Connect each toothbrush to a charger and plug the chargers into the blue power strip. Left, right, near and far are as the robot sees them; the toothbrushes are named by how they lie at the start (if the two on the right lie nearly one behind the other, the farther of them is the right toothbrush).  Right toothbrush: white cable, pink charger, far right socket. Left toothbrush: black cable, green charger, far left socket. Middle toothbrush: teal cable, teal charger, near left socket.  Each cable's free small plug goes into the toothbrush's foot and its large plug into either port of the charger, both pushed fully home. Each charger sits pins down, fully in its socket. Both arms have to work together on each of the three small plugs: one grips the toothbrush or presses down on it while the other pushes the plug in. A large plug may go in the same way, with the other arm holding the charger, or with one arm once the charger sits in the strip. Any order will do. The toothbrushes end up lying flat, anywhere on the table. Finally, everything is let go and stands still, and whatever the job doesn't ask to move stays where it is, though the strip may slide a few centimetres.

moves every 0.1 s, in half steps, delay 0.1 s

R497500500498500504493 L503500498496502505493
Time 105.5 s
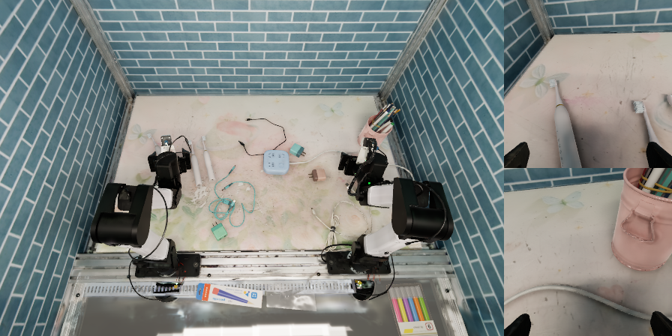C561 R600719387508548587599504488092 L426709384474537589596511524092

R494498499496502508493 L506500495493506510493
R492496499491504514487 L509500489484510522487
R490490500488508521491 L512494486478514531491
R487480502489510525486 L516490478475518538486
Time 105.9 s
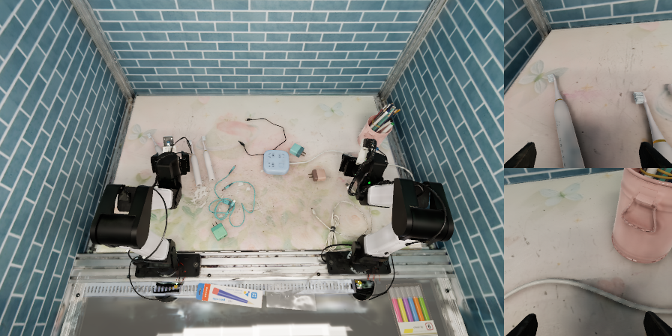C561 R599721386508552585599507487080 L427711383474541587596517520079

R480484497485512528490 L519492474472520540490
R476490490481512531488 L522498465470520541488
R473494487478514531493 L524500461469522542493
R475492486478514531500 L522500459467522543500
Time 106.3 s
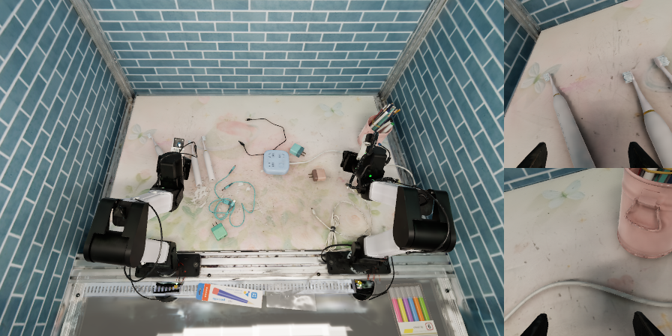C561 R597718386505558582597518482064 L432710378476548584593536506063

R474494484478516531500 L520500459467522543500
R476494483477518529500 L518498457469522542500
R476492483478518528500 L519500454468524541500
R477488485477518526500 L519500454468524541500
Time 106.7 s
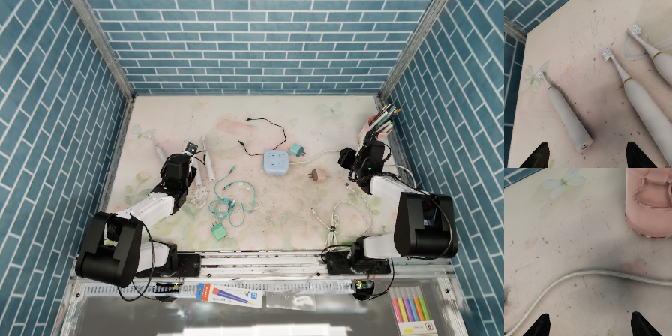C561 R592717385501566575592529474063 L437710372478556580584552487061

R478488484479520525500 L519498454468526541500
R478486484479520525500 L519498454469528539500
R477488482479522525500 L518498453469528539500
R480488482478522524500 L518498453470528537500
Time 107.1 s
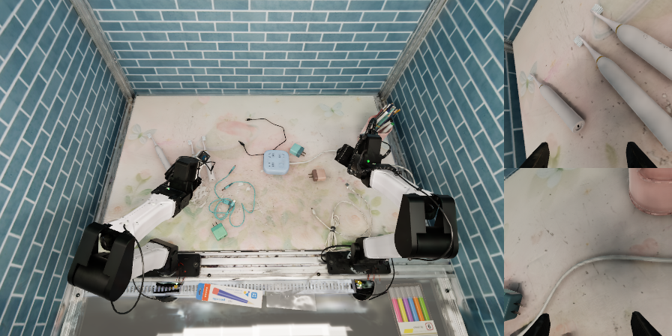C561 R588716384498573568586536464063 L442711366479564574570562465061

R478488484478522524500 L518496453470530537500
R480490482476522522500 L516496454471530535500
R478496479475522523500 L518494453471532535500
R475502479474522521500 L518496453470532534500
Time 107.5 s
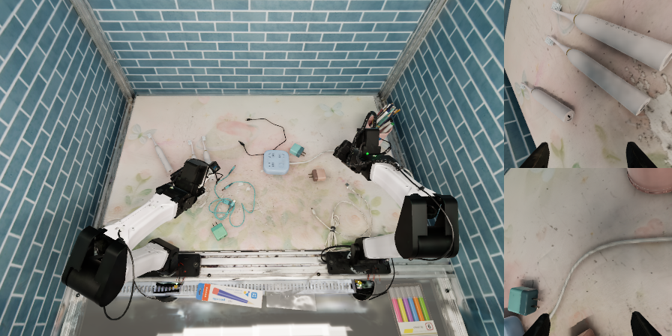C561 R585713383495578562578542453063 L447712359480572567552566445061

R475506479471522521500 L517494451472534533500
R475508479471524521500 L515494452472534533500
R475506479471524521500 L517496451472536530500
R474506477472524520500 L517494451472536530500
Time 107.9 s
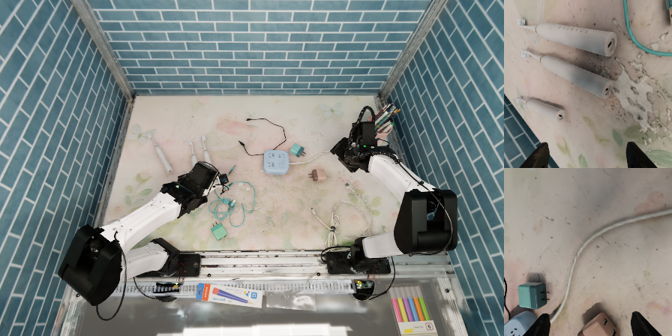C561 R581713381493584554568543441063 L452712352482578560530562428061

R474506477472524520500 L517496451472536530500
R474506477471524518500 L518498450471538528500
R475506476471524518500 L518500450470540527500
R475506476470524517500 L520502449469540525500
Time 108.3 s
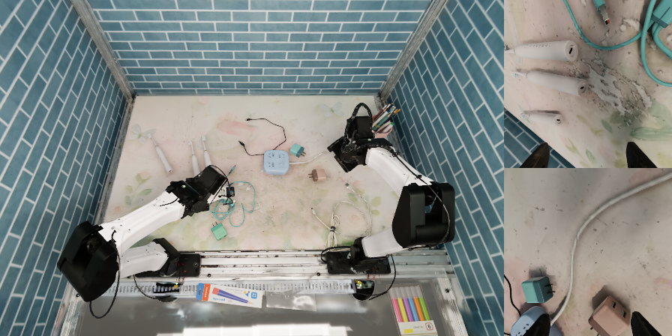C561 R577713379490589545558542430063 L457712346482583554507555417061

R475508476470524517500 L521502448468542523500
R475510476469524515500 L521502448469542522500
R474510474469524515500 L520502446469544522500
R473510473469526515500 L522500445468544521500
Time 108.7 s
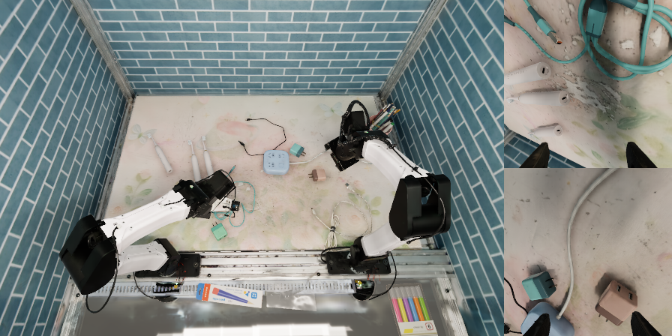C561 R573714378488593536547537420063 L462713339484587546483543411061

R473508473469526512500 L523500446468544521500
R475508471469526512500 L523500446468544518500
R476508473468526511500 L520500446468546518500
R477508472468526511500 L519500444469546515500
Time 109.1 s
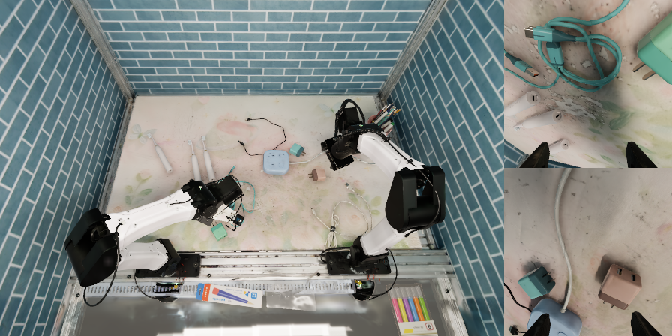C561 R569715377485595527535531412063 L467713332486592538460530413061

R475508471467526509500 L521500443469548515500
R476508470466526507500 L520500446471548514500
R478508469464526508500 L519500447469550512500
R482506468466526507500 L513498453469548512500
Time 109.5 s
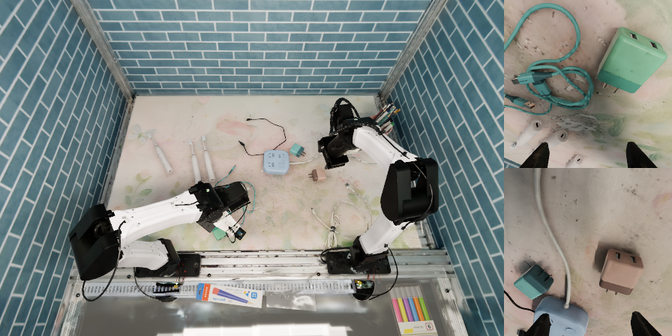C561 R565716376483597518523522405063 L472714326489595530439517423061

R484506467465526506500 L511498457469550512500
R491510470468524503500 L505502467473544510500
R495514472470522502500 L502508472476536508500
R500518473476514500500 L496512478482524506500
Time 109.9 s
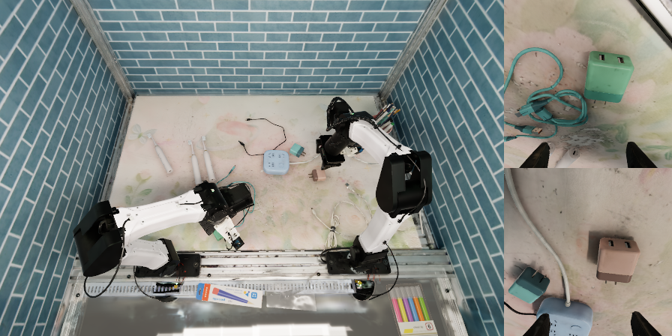C561 R563717375481598509512512401063 L475714321491597522423507437061

R501520474481510501500 L494514482486516505500
R502518479486506501500 L492518486489508505500
R502520479487504499500 L491522487492506506500
R502526479489502498500 L488526487492502506500
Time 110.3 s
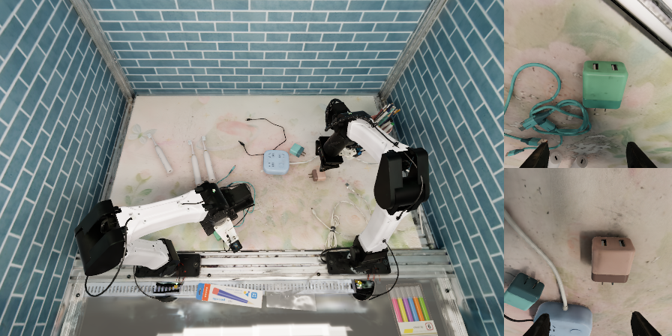C561 R562718374480598506508508401062 L476716320492598519418505443061

R504526478489502498500 L489520488494502505500
R504522478489502498500 L491512487492502503500
R503516480489504498500 L492508489492502503500
R503514480489502498500 L491506487492502506500
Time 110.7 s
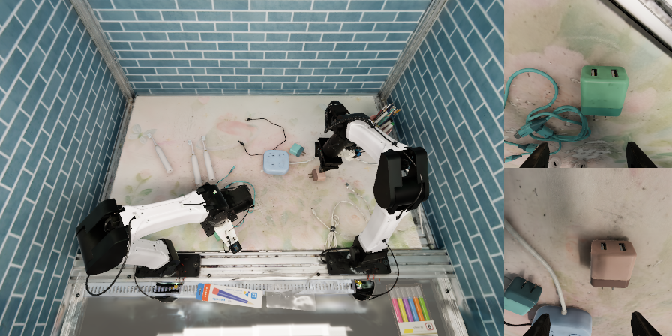C561 R562720374480598506508508401062 L476718320492598519418504443061

R504514478489502498500 L488506487492502506500
R504512478489502498500 L488506487492500506500
R502506482492502499500 L488504487494500505500
R502502489494502499500 L487504489494500505500
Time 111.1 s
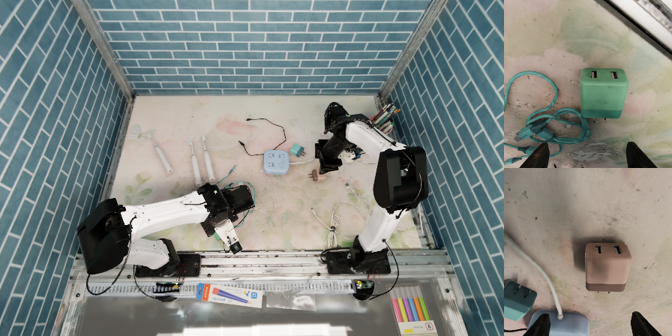C561 R563722373480598504507505400062 L476718320492598518417504444061

R501500492 L490502493
R501500494 L495500496
hold
hold
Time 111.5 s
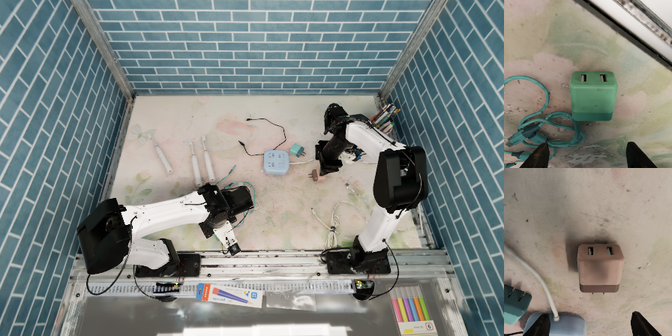C561 R563722371480598502506503400062 L475719318490598515417500444061

hold
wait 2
R508516497 L506514491502502499500
R514532492 L512528479
R512530496 L510528480
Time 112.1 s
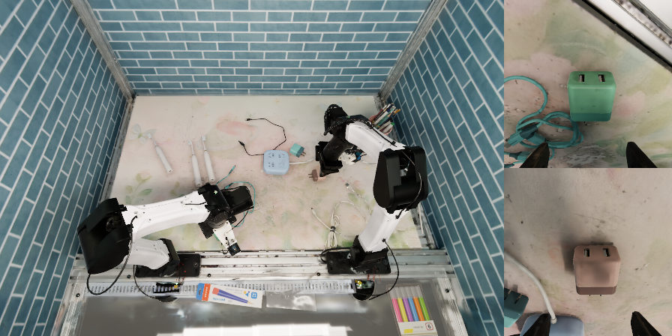C561 R563723370481598500506501400062 L475719318490598515417500444061

R510528507 L514532482
R510524517508498501500 L516530488504498495500
R511528515507498500500 L516532488504498495500
R511528515507498500500 L515528489504498495500
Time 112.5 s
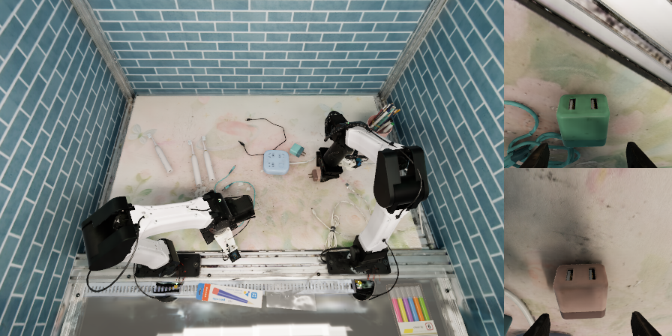C561 R565728368481598499505500400062 L475724315488598514416498446061

R509524513507496500500 L515522494503498493500
R509522516507496500500 L515520497503498493500
R507520517507496500500 L512520496504498495500
R507520517507496500500 L512520496
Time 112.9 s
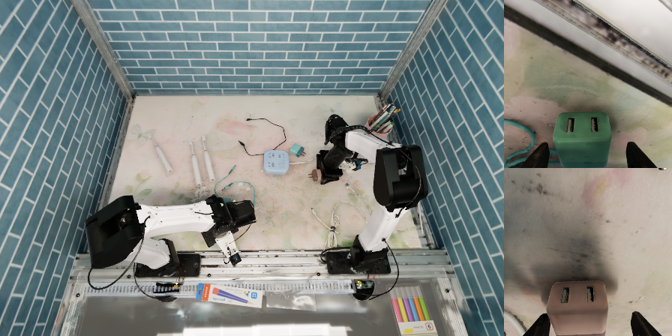C561 R566732367481598499505500400062 L476728314489598515416499446061

R508520514506496501500 L511520495
R508516514506498501500 L510516497502498496500
R505510514506498501500 L509510499
R502504513506496501500 L508506501
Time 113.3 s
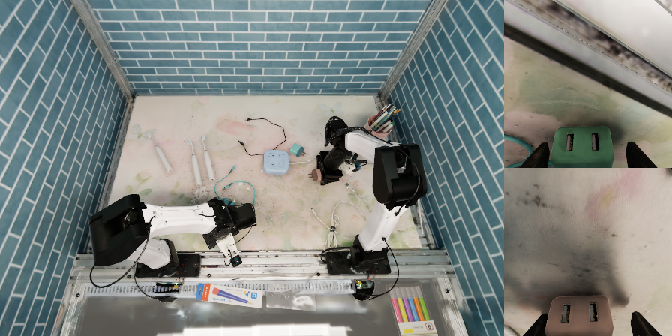C561 R566735368481598499505500400062 L476730313489598515416499446061

R502502513506496501500 L507504500
R501502512504496499500 L506504498
R501502512504496499460 L506504498502498496460
R503502510504498499460 L503502498500498497460
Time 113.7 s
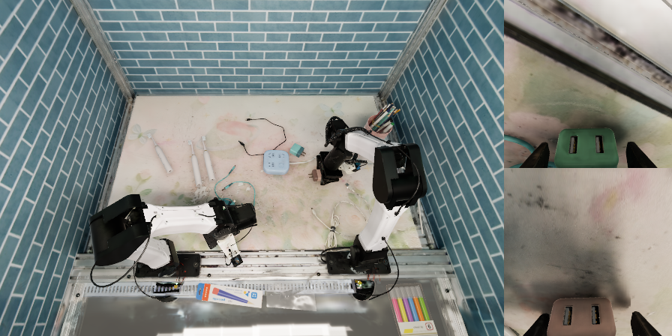C561 R566735368481598500505501400053 L477731313490598515416500446051

R501500509504498499460 L502502499502498499460
R503500508503498500460 L502502499502498499460
R502500503502500499460 L502502499502500499460
R502500503502500499460 L502502499499500498460
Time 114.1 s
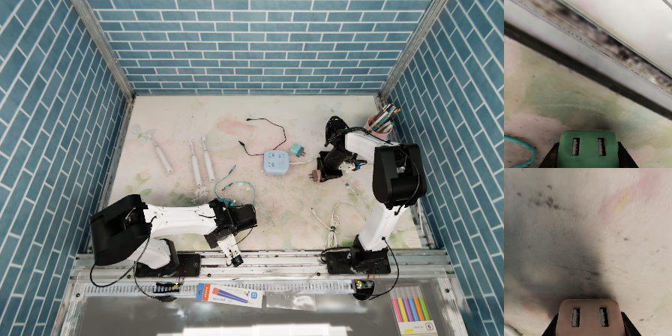C561 R566735369480598501506502400041 L477731313490598516417501445041

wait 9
R501480502
R501460502
R500454503502494503490
R496450501503486508490
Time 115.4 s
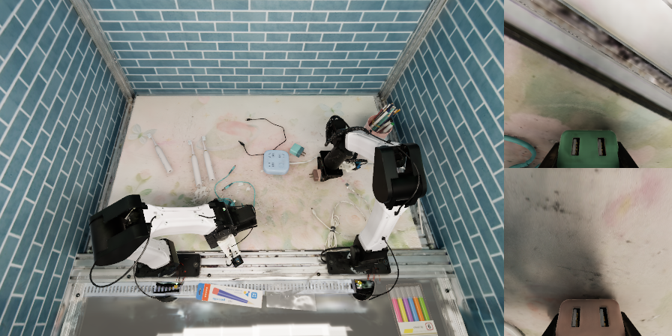C561 R567734370482598501507503400041 L477731313490598516417501445041

R492456496505472514490
R486458495508462519490
R480458497512454523490
R474456501515450528490
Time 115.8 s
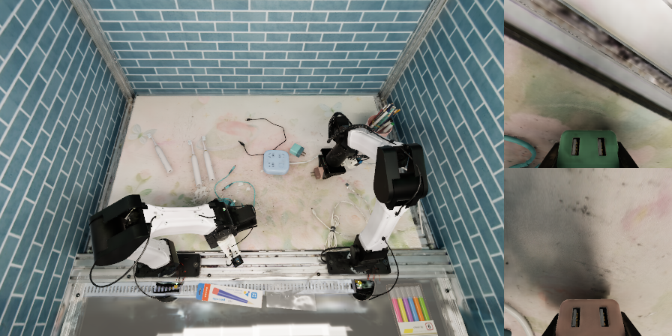C561 R568732371479598501518505402041 L477731313490598516417501445041

R471454504517448530490
R469452508519446530490
R467450509521446529490
R466452507522446531490
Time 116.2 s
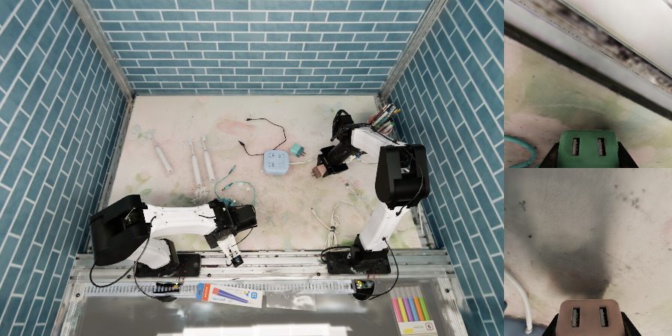C561 R566730372470595502539514409041 L477731313490598516417501445041

R465454506522446531490
R465454506522448531490
R465454506525448531490
R465456506525448531490
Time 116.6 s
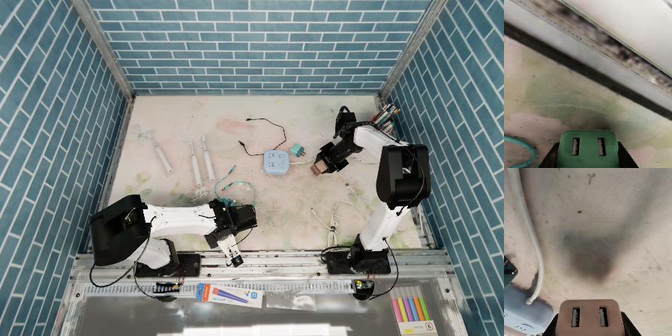C561 R563727374460592503558528423041 L477731313490598516417501445041

R465460506527450530490
R463458507528450532490
R463460507529450531490
R463460510531452532490
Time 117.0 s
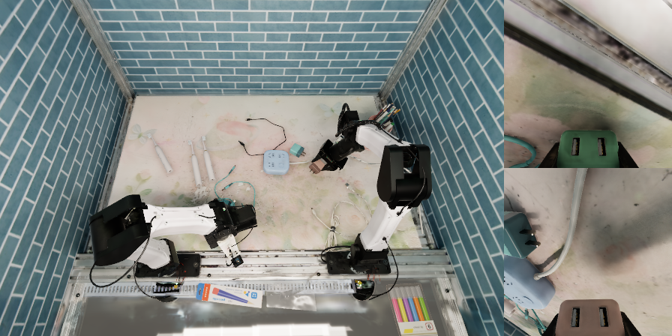C561 R561724375451587503571542443041 L477731313490598516417501445041

R464462511532452531490
R464464511532452531490
R465464513535454532490
R463464514536454533490
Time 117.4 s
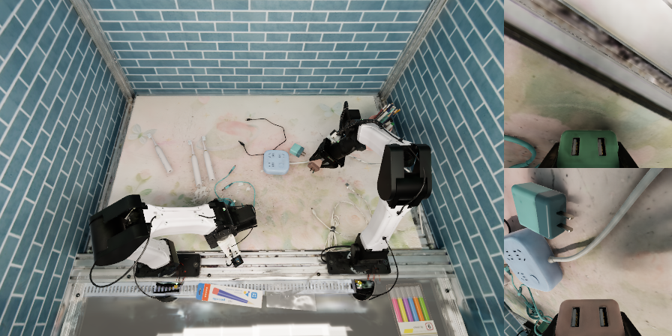C561 R558722376443582503576555466041 L477731313490598516417501445041

R463462514539456534490
R464462516539456534490
R463460517542456534490
R463460517542458534490
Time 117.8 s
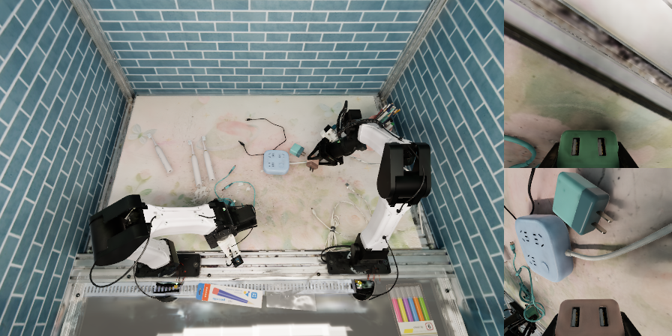C561 R555720378435576503575565491041 L477731313490598516417501445041

R463460517543458533490
R464458516545460534490
R466458517546462533490
R466458515547462535490
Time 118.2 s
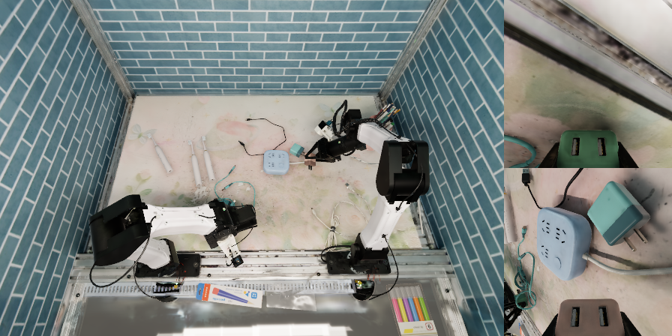C561 R553719380428569503569571517041 L477731313490598516417501445041

R464458516549464534490
R466460515549464534490
R466460515549466534490
R467462512547466535490
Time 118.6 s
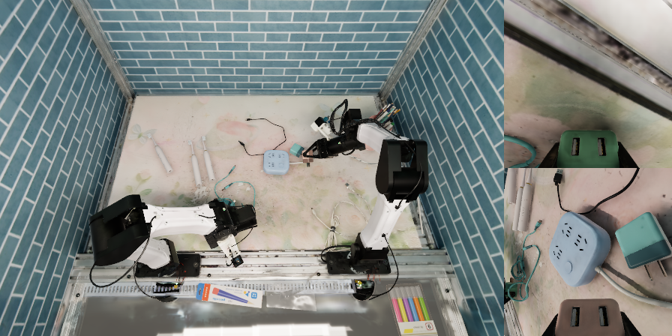C561 R550717382422562505558569543041 L477731313490598516417501445041

R464462508550466535490
R463460507550466535490
R463460507550468535490
R464462504550468535490
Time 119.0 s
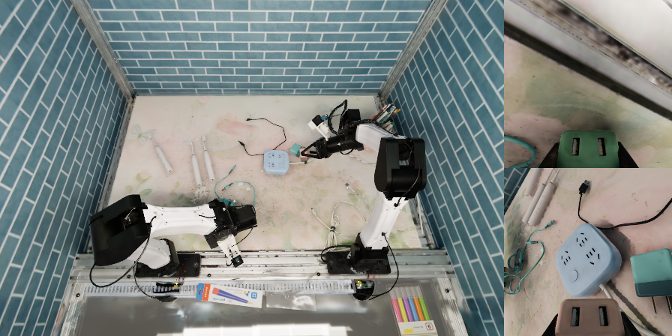C561 R547715385416554505544561566041 L477731313490598516417501445041

R465464503550470535490
R466464500550472535490
R467464499550472535490
R468464501552474534490
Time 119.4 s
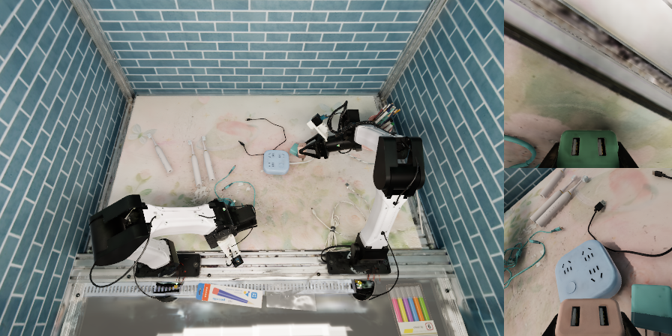C561 R544714387411546507530546583041 L477731313490598516417501445041

R468464501552474534490
R469464498552476534490
R470464497553476533490
R471466494553476533490
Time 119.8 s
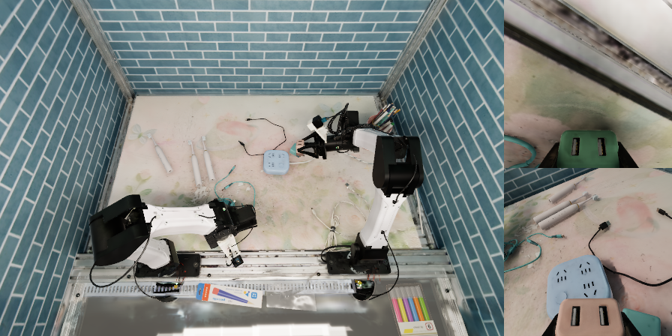C561 R542712390407536510520526594041 L477731313490598516417501445041

R475470493547478531490
R477474492540480528490
R479480488528482525490
R482486486517484520490
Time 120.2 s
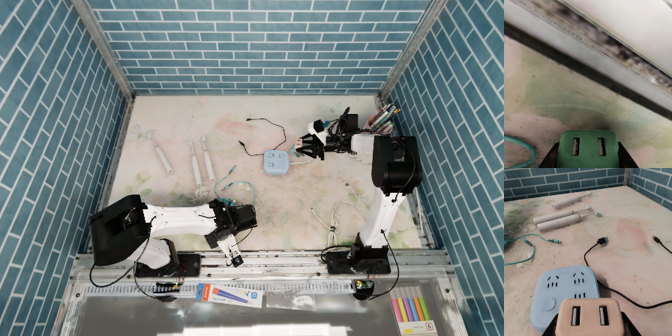C561 R540712391405528512514506599041 L477731313490598516417501445041

R483490483509486516490
R484494482503486515490
R485490479501486514490
R485488479501488514490
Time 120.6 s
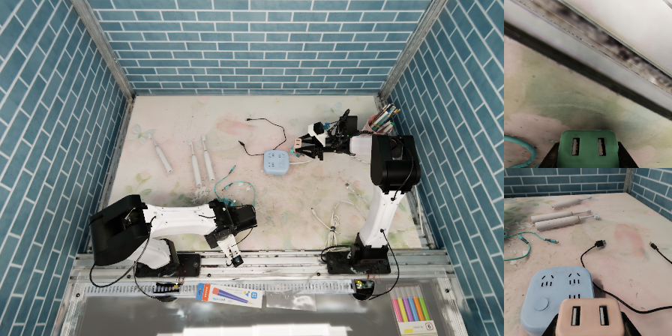C561 R540713392404526512512501599041 L477731313490598516417501445041

R485482479501488514490
R485480479499488516490
R485478479498488514490
R486478478496488515490
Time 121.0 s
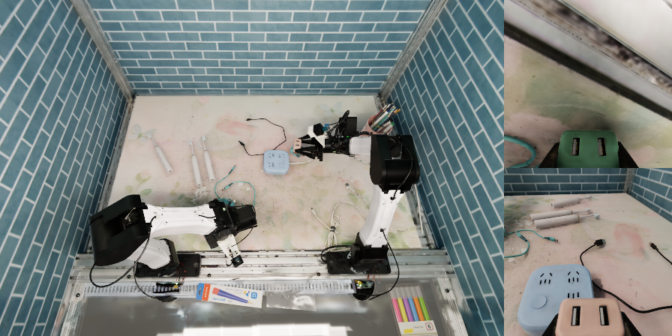C561 R540714392404525512512499599041 L477731313490598516417501445041

R488482479495488514490
R493486483495492511490
R496490488496494508490
R498496494
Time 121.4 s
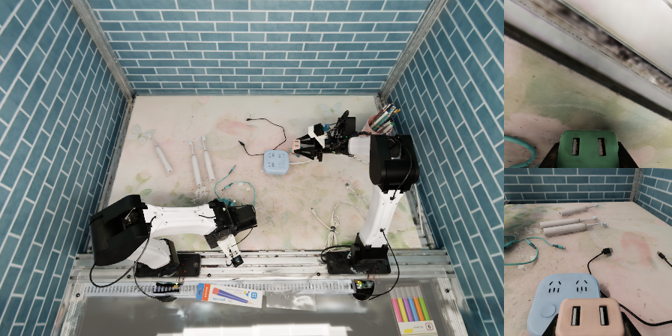C561 R538712390402520507508500600041 L477731313490598516417501445041

hold
hold
hold
hold
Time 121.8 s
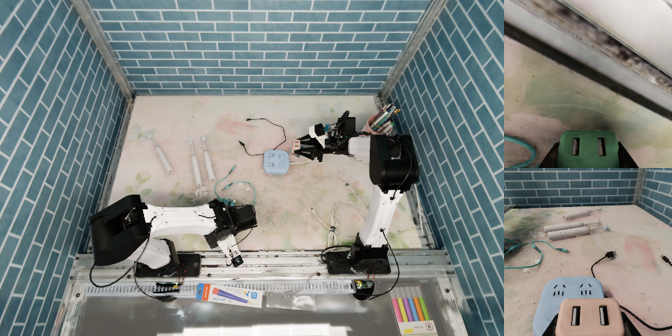C561 R538711389402518506506501600041 L477731313490598516417501445041

hold
hold
hold
hold
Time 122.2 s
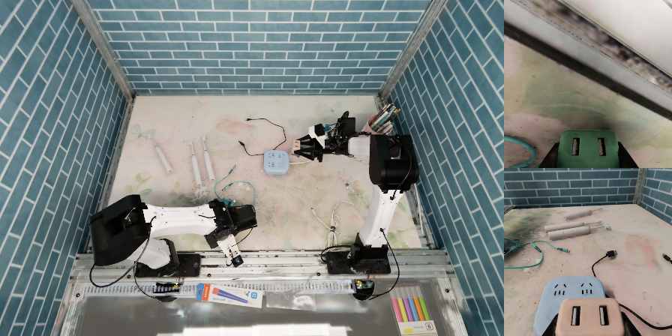C561 R538711389402518506506502600041 L477731313490598516417501445041

hold
R495500504
R488500504
R475504503
R465508503
R462514502500502497490
R463512507
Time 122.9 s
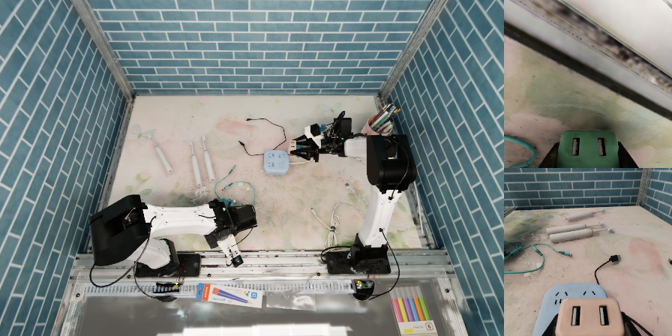C561 R533711388402518504504502600041 L477731313490598516417501445041

R475510510
R481508511503504498490
R485508511
R486508508
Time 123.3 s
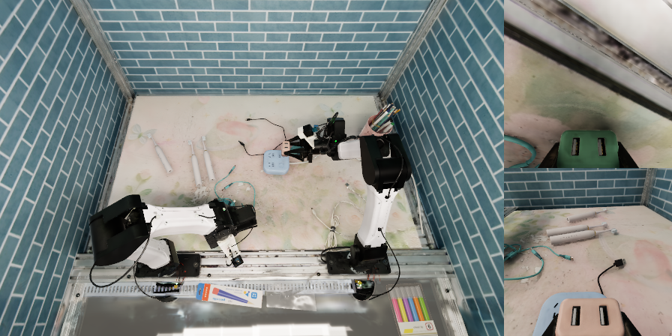C561 R528713388402518502503503600041 L477731313490598516417501445041

R484506509
R489504508503504498490
R489508508
R487508507
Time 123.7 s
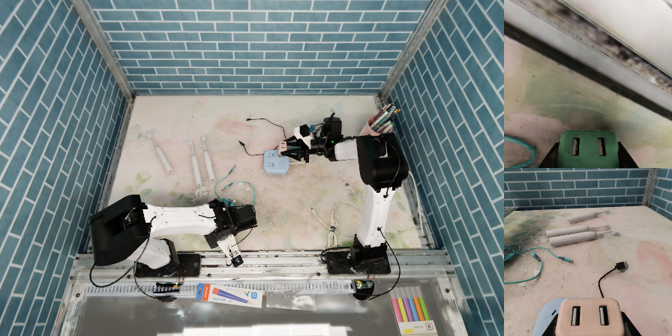C561 R526713388402518502502503600041 L477731313490598516417501445041

R491506509504506499490
R496504508504506499490
R500504507504506499490
R502504506503506498490
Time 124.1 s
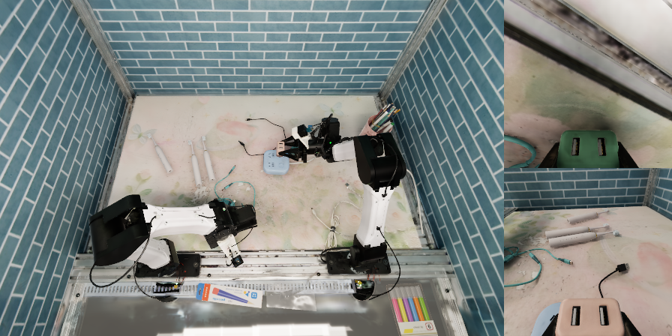C561 R524713389402518502502503600041 L477731313490598516417501445041

R504504505503504498490
R504506505503504498490
R502504503
R502504503
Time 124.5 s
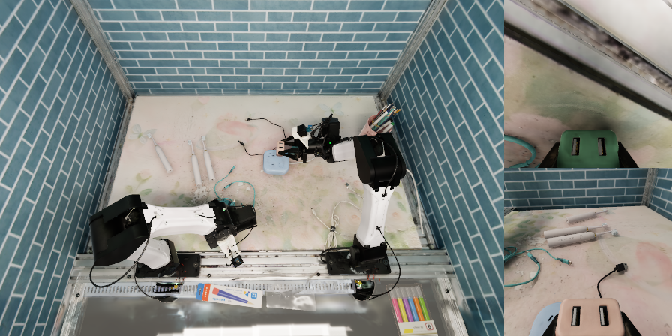C561 R524713389402518503503502600041 L477731313490598516417501445041

hold
hold
hold
hold
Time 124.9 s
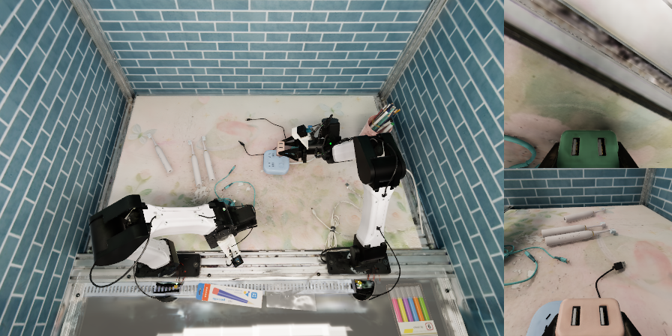C561 R524714389402518504504502600041 L477731313490598516417501445041

hold
R500504500
R500510500500500497490
R500516500
R500522500
R500526500
R500526500
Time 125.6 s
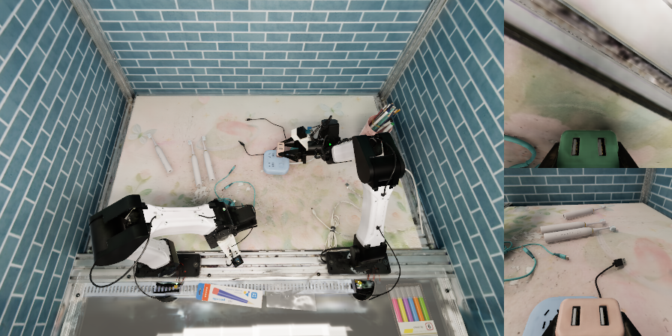C561 R524716389402519504504502600041 L477731313490598516417501445041

R500516500
R500512500500500500490
R502518499496502498490
R502524499495502496490
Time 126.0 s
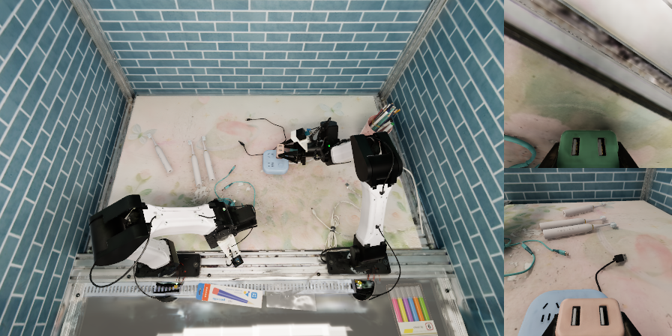C561 R524718389402519504504501600041 L477731313490598516417501445041

R503528498491504494490
R503530498491504494490
R503530498489506495490
R503530498488506494490
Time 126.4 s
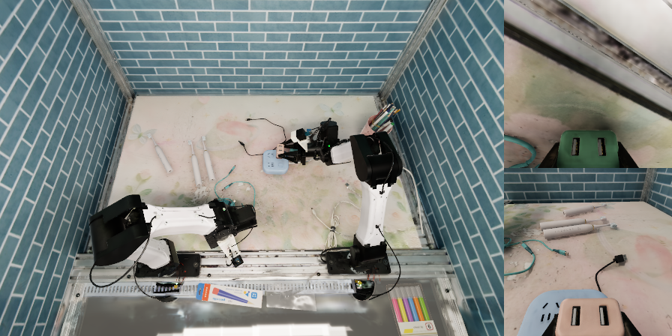C561 R524718389402519504504500600041 L477731313490598516417501445041

R503530498488506494490
R503530498488504494490
R503530498488504494490
R503528498488504494490
R503526498488504494490
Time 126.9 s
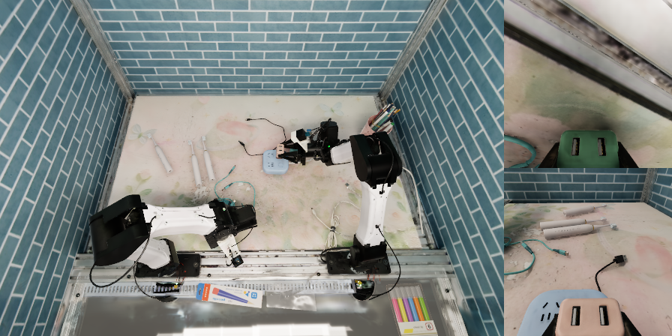C561 R524719389402519504504499600041 L477731313490598516417501445041

R503526498489504495490
R503526498489504495490
R503526498489504495490
R503526498489504495490
R503526498489504495490
R503526498488504494490
R503526498488504494490
R503526498488504494490
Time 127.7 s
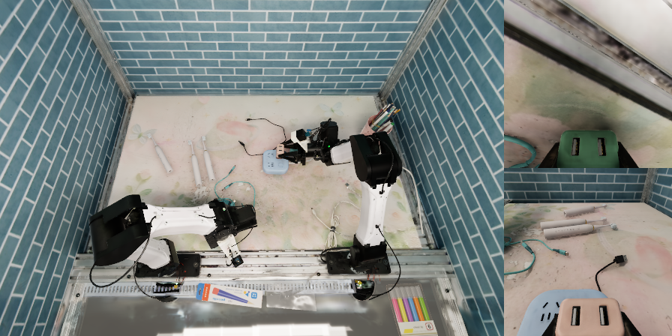C561 R524719389402519504503499600041 L477731313490598516417501445041

R503526498488504494490
R507528500488506494490
R510532500487508492490
R514560495478512486490
R515588489468516479490
R519616482457520472490
